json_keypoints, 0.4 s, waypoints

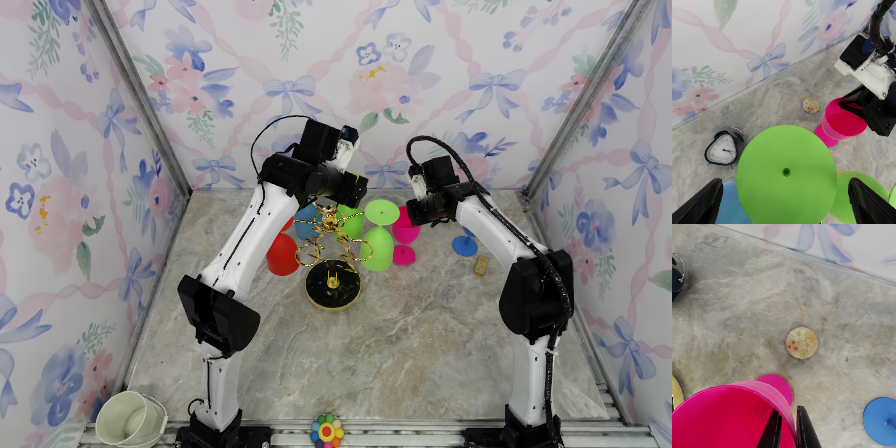R 523 -145 155, 52 17 -84, 32 -95 0, 12. L 472 49 320, 61 -40 -69, -54 -84 0, 92. Camera -110 62 902, 62 1 -78, 1 -100 -1
{"right": {"points": [460.4, -165.7, 255.3, 517.9, -130.0, 154.9, 528.1, -160.6, 155.1]}, "left": {"points": [398.9, 96.6, 402.8, 441.7, 2.3, 320.4, 502.1, 96.1, 319.9]}}

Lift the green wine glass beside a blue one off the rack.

{"right": {"points": [458.8, -162.9, 256.5, 520.4, -128.3, 159.0, 527.0, -147.2, 158.5]}, "left": {"points": [411.5, 88.1, 389.4, 455.7, -6.2, 308.4, 514.1, 86.8, 306.5]}}
